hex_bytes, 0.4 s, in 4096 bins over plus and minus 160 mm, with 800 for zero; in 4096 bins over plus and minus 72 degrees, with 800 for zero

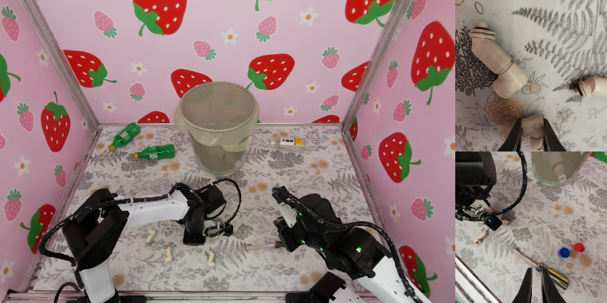R 134 680 318, -41 71 57, 81 0 59, 13. L -109 856 344, 0 100 -1, -4 -1 -100, 23. Camera 875, -1 76 64, 100 1 0

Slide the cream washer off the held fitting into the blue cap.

800800800800800800E0882B8046607F18107DEDDF
